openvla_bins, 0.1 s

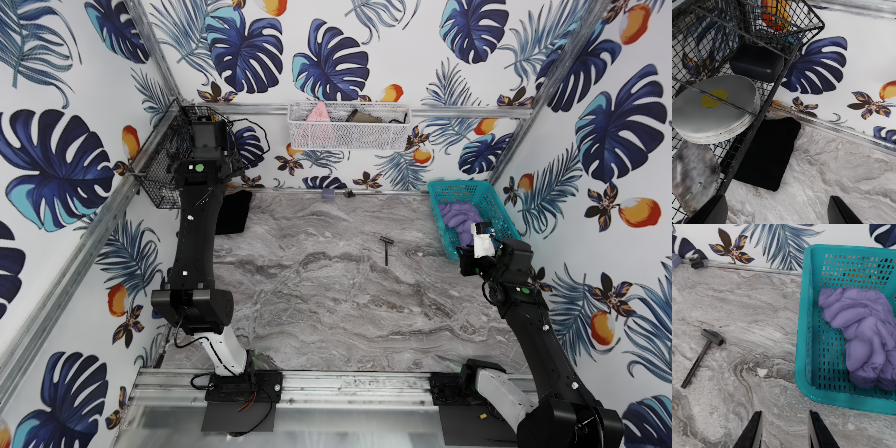R 373 73 812, -12 -36 93, 99 -11 8, 27. L -310 -163 752, -33 -28 90, 93 -27 26, 58. Camera 881, 1 -63 -78

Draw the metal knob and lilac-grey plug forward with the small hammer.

128 128 128 128 128 128 77 138 130 131 127 131 132 161
